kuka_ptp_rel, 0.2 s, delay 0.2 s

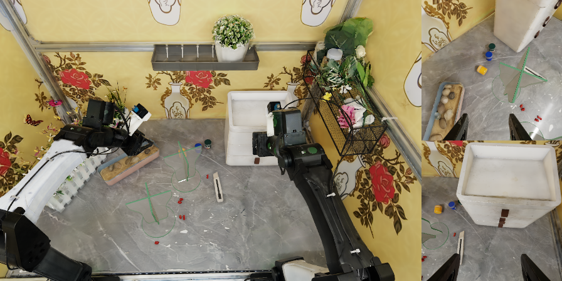R joints 10 70 79 -49 4 5, 347 -258 320, 76 6 -65, 7 -100 0, 70. L joints -16 90 86 -44 23 22, 393 131 271, 50 -54 -68, -73 -69 1, 44. Camera -138 -71 894, 64 -2 -76, -2 -100 1

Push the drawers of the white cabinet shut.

R: PTP_REL {A1 0.03, A2 0.05, A3 0.00, A4 0.03, A5 0.01, A6 0.04}
R: GRIP(69.9)
L: GRIP(43.7)
